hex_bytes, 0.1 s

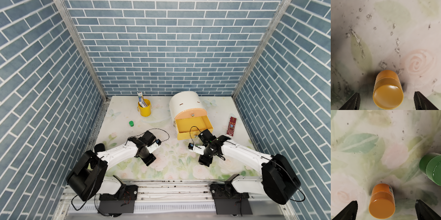R 238 838 311, -13 99 7, 39 -2 92, 70. L -99 849 317, 16 98 13, 66 -1 -75, 67. Camera 881, 1 77 64, 100 -1 0

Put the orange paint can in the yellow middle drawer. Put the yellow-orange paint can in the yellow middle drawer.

8027FE8248008008003527FB8008267FD7F98013BD
